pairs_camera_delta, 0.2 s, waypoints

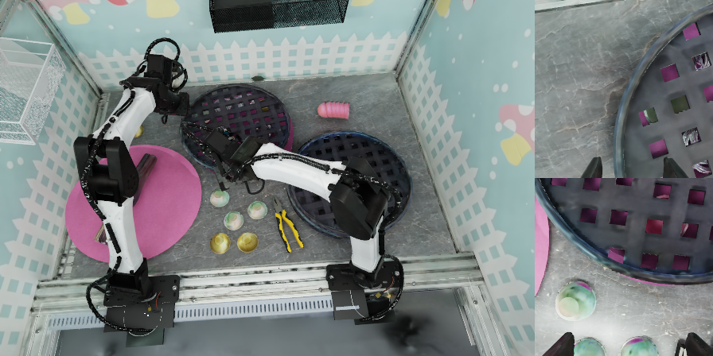R -82 -14 886, -13 7 99, 93 -35 15, 80. L -280 -225 1004, 7 -3 100, 99 8 -7, 43. Camera 899, -2 -46 -89

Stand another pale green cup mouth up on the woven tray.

R: position x=-54 y=+41 z=+29 rotation rx=-3.0 ry=-1.4 rz=-6.4 grip=+1 | L: grip=+1
